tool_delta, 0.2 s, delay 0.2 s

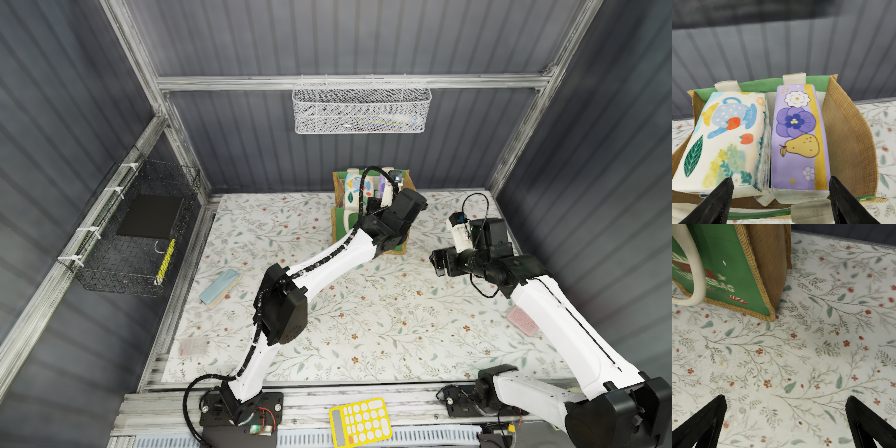R 298 678 443, -15 75 64, 97 0 23, 90. L 136 616 584, 4 40 92, 100 5 -6, 67. Camera 881, -1 77 63, 100 1 0

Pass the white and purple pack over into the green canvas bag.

R500500500500500500501 L528448429499504497501
